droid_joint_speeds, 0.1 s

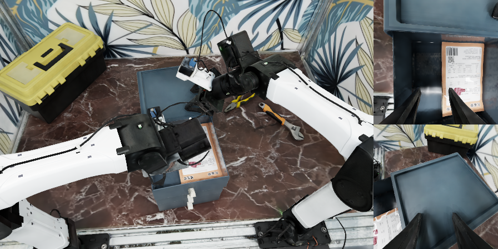R joints 28 87 79 -43 -27 -35, 318 -46 236, 26 68 -69, 95 -32 5, 60. L joints -72 88 82 -70 -24 -78, 166 27 196, 44 -8 -90, 12 -98 14, 50. Camera -121 1 777, 55 -4 -83, -7 -100 0

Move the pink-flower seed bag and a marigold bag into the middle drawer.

[-0.01, 0.01, 0.01, 0.00, 0.00, -0.01, 0.33, 0.02, -0.02, -0.29, 0.30, 0.02, 0.03, 0.40]
